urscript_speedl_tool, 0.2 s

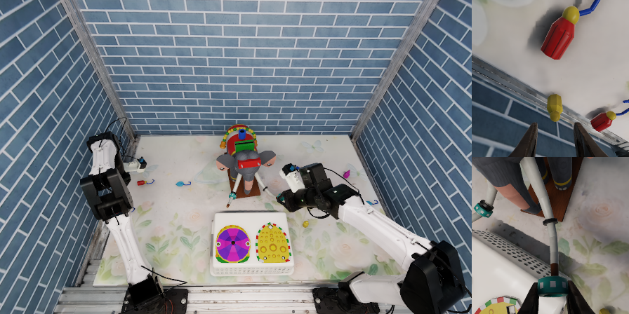R 180 734 420, -45 79 42, 84 22 49, 26. L -465 822 526, -14 98 -11, 65 0 -76, 38. Camera 882, 1 77 64, 100 -1 0

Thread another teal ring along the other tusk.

speedl(in_tool([-0.013, 0.005, 0.029, -0.01, -0.06, 0.01]), a=5) # right
rq_move(197) # right
speedl(in_tool([0.000, 0.000, 0.000, 0.00, 0.00, 0.00]), a=5) # left
rq_move(153) # left
